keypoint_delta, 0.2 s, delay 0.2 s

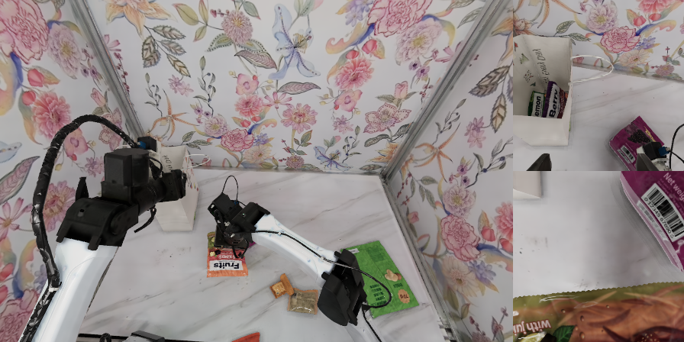R -96 707 353, -33 92 21, 95 32 7, 51. L -219 447 399, 9 54 84, 99 -17 1, 63. Camera 834, 0 72 69, 100 0 0

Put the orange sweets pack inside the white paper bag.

R528459514485475536466494506 L537533457523448512524484519
